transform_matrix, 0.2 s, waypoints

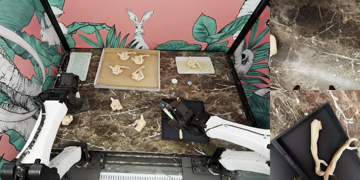R 228 -134 75, 60 8 -79, 68 -57 46, 29. L 205 319 148, 30 5 -95, 35 -94 6, 33. Camera -119 46 831, 54 3 -84, 5 -100 -1
right matrix: 0.415 0.683 0.601 0.228 0.817 -0.570 0.083 -0.134 0.399 0.457 -0.795 0.075; gripper: 0.029
left matrix: 0.888 0.348 0.301 0.205 0.349 -0.936 0.053 0.319 0.300 0.058 -0.952 0.148; gripper: 0.033

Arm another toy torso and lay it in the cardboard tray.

right matrix: 0.421 0.680 0.601 0.229 0.814 -0.575 0.080 -0.134 0.400 0.456 -0.796 0.076; gripper: 0.028
left matrix: 0.888 0.354 0.293 0.173 0.338 -0.935 0.105 0.352 0.311 0.006 -0.950 0.137; gripper: 0.032
